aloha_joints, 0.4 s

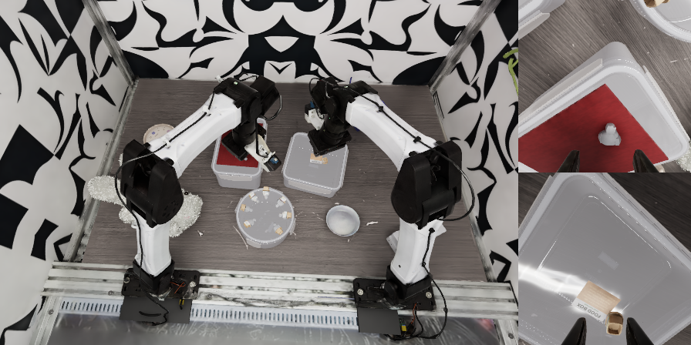R joints 26 116 102 -71 -1 0, 368 -122 116, 8 6 -99, 44 -90 -2, 28. L joints -34 114 107 -77 -8 98, 336 98 150, 11 5 -99, -76 65 -6, 40. Camera -99 29 843, 47 3 -88, 5 -100 -1
[-0.586, 1.981, 1.862, -1.345, -0.133, 1.704, 0.44, 0.448, 2.018, 1.781, -1.232, -0.014, -0.008, 0.30]

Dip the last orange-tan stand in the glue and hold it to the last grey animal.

[-0.586, 1.981, 1.862, -1.345, -0.133, 1.704, 0.45, 0.448, 2.027, 1.810, -1.304, 0.008, 0.009, 0.30]
